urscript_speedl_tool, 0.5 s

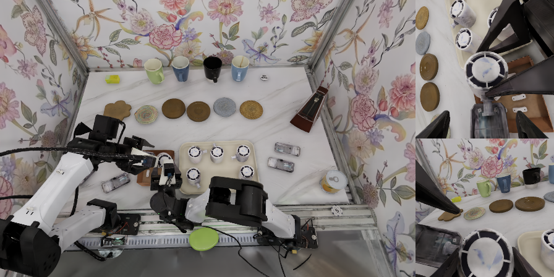R -151 768 345, -16 3 99, 96 24 15, 53. L -205 743 358, 59 77 26, -23 46 -86, 69. Camera 878, 0 87 50, 100 0 0

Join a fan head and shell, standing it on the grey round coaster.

speedl(in_tool([0.004, 0.000, 0.020, 0.03, -0.03, -0.05]), a=5) # right
rq_move(222) # right
speedl(in_tool([-0.008, 0.002, -0.072, -0.02, 0.01, -0.01]), a=5) # left
rq_move(68) # left
